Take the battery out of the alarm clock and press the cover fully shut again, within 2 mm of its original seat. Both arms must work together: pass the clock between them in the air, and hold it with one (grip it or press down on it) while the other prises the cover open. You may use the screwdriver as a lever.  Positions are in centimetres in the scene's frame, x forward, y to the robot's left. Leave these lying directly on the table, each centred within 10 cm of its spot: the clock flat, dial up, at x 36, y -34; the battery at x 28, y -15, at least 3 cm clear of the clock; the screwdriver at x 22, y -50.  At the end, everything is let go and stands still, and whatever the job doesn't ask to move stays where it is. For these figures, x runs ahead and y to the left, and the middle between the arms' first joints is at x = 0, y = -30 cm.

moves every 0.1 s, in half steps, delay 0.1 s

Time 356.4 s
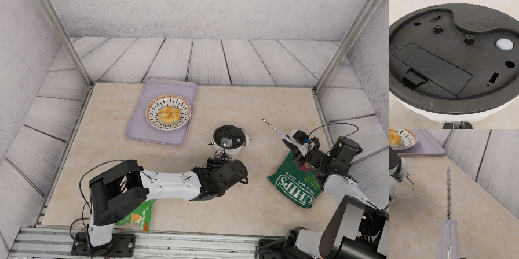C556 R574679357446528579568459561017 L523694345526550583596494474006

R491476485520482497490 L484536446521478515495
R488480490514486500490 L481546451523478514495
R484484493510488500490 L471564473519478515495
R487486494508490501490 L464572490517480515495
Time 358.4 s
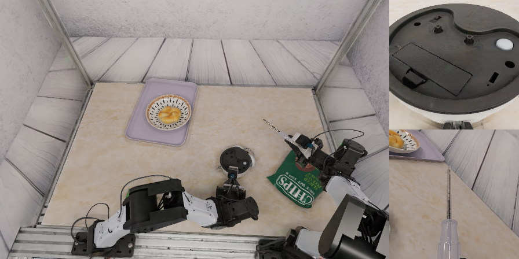C556 R575677356444525579565453560017 L530714334524542587597490478006

R489486494505492503490 L440530504509488527495
R489488494505492503490 L440530504509488527495
R489488496505492503490 L440530504509488527495
R491490495504494501490 L440530504509488527495
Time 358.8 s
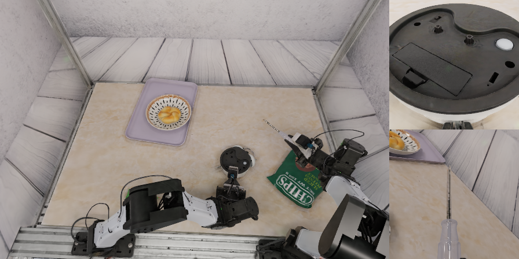C556 R574677356443524579564453561017 L530714334524542587597490478006

R491490495504494501490 L440530504509488527495
R493490497504494501490 L440530504509488527495
R491490497504494501490 L446528503506490525495
R493490497504494501490 L458524501504494522495
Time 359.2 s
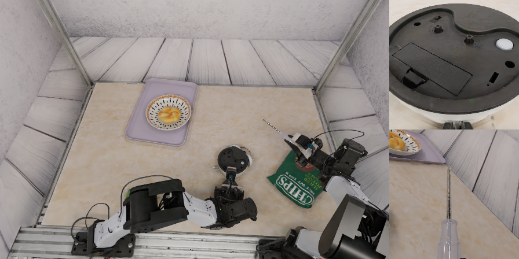C556 R574677356443524579564453561017 L527715334520540589598493481006

R493490497504494501490 L469520499501496518495
R493490497504494501490 L479518498498498514495
R493490497504494501490 L481518497498498513495
R493490497504494501490 L484518499498500513495
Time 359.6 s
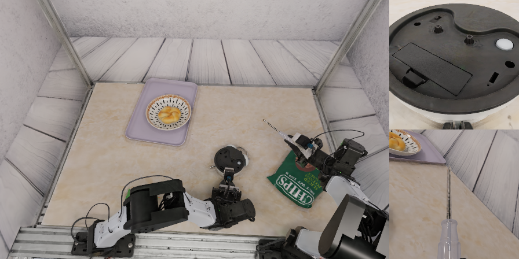C556 R574677356442524578564453561017 L524716335517539590598497483006

R493492497 L484516499498500513495
R498492498 L486516498498500513495
R500494500 L485516497498500513495
R500496500 L485516497498500513495
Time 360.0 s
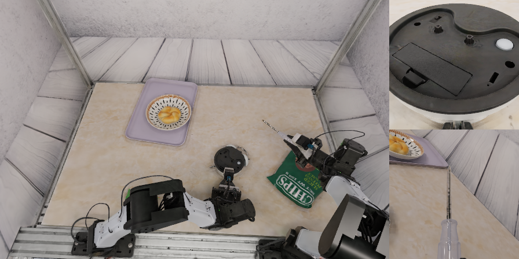C556 R573676355441523577563453562017 L524716335517539590599497483006

R500496502 L485516497498500513495
R500496502 L486516498498500513495
R500496502 L486516498498500513495
R500496502 L486516498498500511495
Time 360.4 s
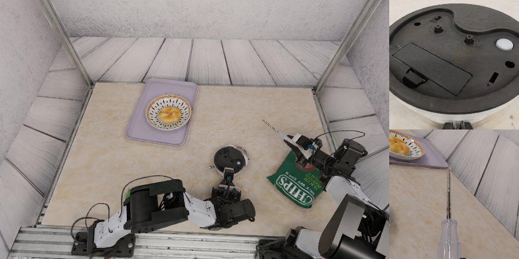C556 R573676355441522577563453562017 L524716335516539591599498483006

R500496502 L487516496497500509495
R500496502 L489514496497500509495
L491508497497500507530
L494502499499500504530
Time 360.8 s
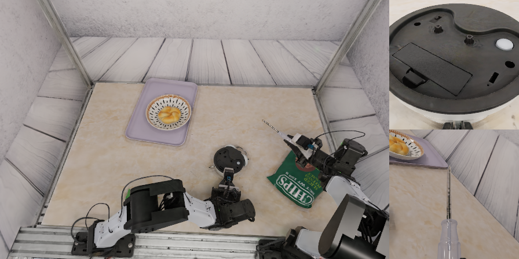C556 R573676356441522577563453562017 L524716335516539591599498484014

L496504499499500504520
L497506496
L496492478
L495476460496502503500
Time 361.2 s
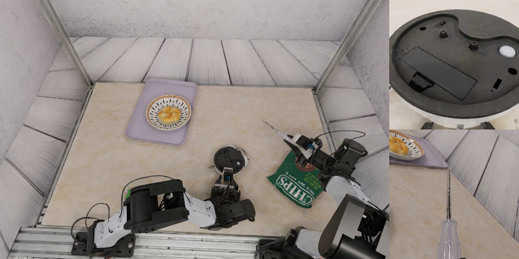C556 R573676356441522577563453562017 L523715335514537592599498485035

L495454450496504503505
L499428447496504501505
L498404464
L497398480
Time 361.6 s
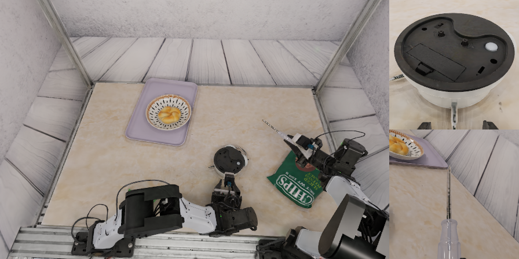C556 R573676356441522577563453562017 L524707328516537592599497484039

L496406489495500505500
L486412500487504506500
L477416510479506510500
L476424514475508508500
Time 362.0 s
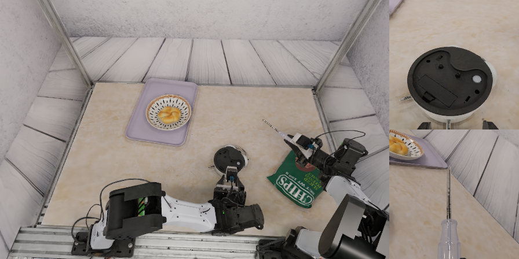C556 R573676356441522577563453562017 L523693328516537591599495485039

L475446529463512507500
L468474540450518507500
L465498541444524506500
L468506536441528502500
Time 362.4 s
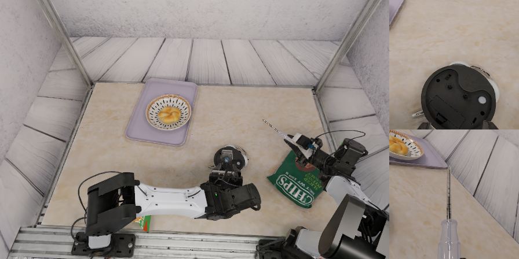C556 R573676356441522577563453562017 L519685337517550585599490486039

L473504521440534496500
L475504508442540492500
L475500498443542486500
L476498490446544481500
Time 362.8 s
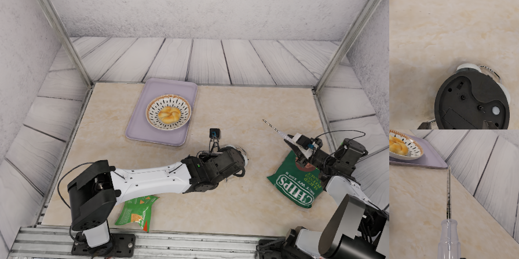C556 R573676356441522577563453562017 L513683346528566570596479482039

L478496481450548478500
L482494477453550474500
R476500500500492500490 L485488470456550469500
R453500498500484500490 L488482466461550464500
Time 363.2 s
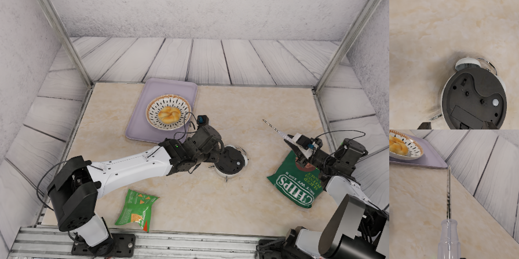C556 R573676356441522577563453562017 L507682350544574551590464476039

R426500497500476500490 L493474463467550461500
R413500493500472500490 L497466462474550458500
R432500494498478500490 L506464462481544463500
R433500489500478500490 L504460463485544460500
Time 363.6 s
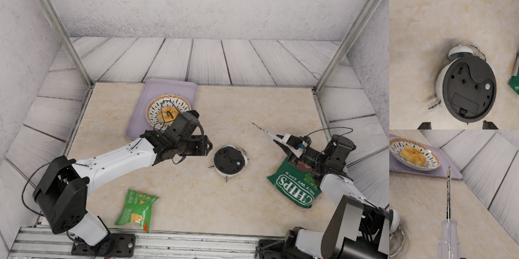C556 R561676355430522568553453570017 L503681350560572535580447471039

R428500484500476500490 L502456463488544457500
R434500485500478500490 L498458464491540461500
R431500480500476500490 L494454465493540461500
R427500476500476500490 L493448461496542456500
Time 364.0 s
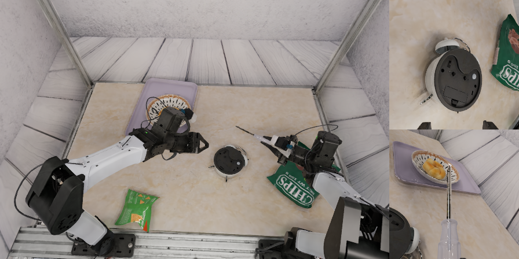C556 R550676353422522559544453576017 L500680350573564524568435466039

R435500477498478500490 L493450463497538460500
R432500471498476500490 L487446462501540457500
R436500471498478500490 L486442458502542455500
R438502468498478500490 L483444458503540459500
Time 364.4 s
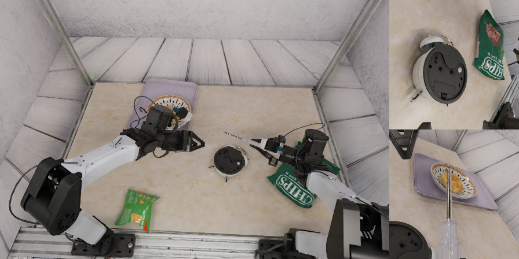C556 R539676350415522547533452582017 L497677350584552515554425462039

R446502471498480500490 L485444458505536460500
R457502473498484500490 L488444455506536464500
R461504474498486500490 L488448455507532468500
R466502478498488500490 L489450459505530471500
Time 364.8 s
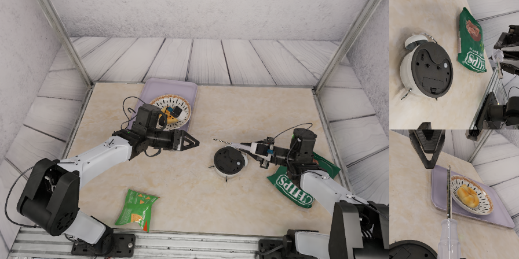C556 R531675346410522538524452584017 L494674349590542508541419457039

R474502480498490500490 L491456461506526475500
R479502483498492500490 L491460463504524477500
R481502483498494500490 L491462463504524479500
R481502483498492500490 L489462463504522479500
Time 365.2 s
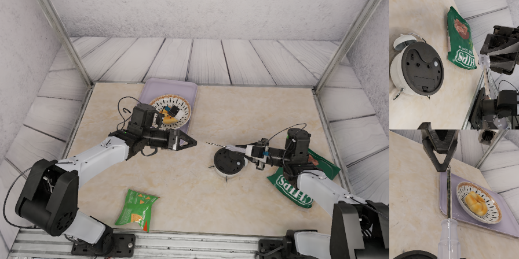C556 R527675344409522534520452585017 L492672348593536505534417455039

R483502483498494500490 L489464463505522481500
R483504485498494500490 L489466463505522481500
R487504486 L494466467505520483500
R492504489 L494470467503518485500
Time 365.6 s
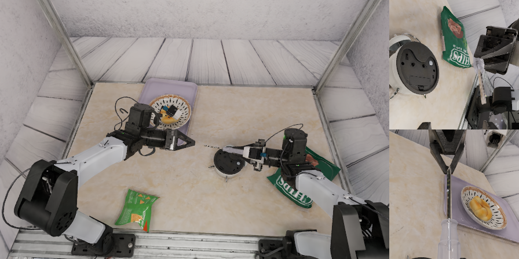C556 R524675343407522531517452586017 L491671347595533503530417454039

R497504492 L496472468504518487500
R497504492 L496472468504516487500
R497504492 L497472470504516487500
R497504492 L497472470502516487500
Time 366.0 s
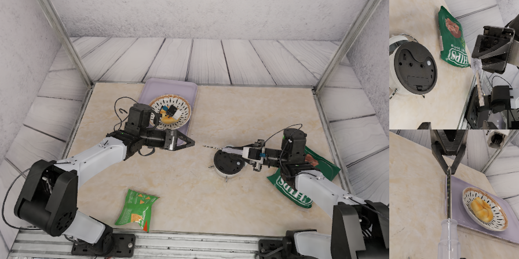C556 R524675342407522531517452586017 L491670347595532502529417453039

R497504492 L497472470502516487500
R497504492 L497474470502516489500
R499506494 L495474470502516489500
R499506494 L495474470502516489500
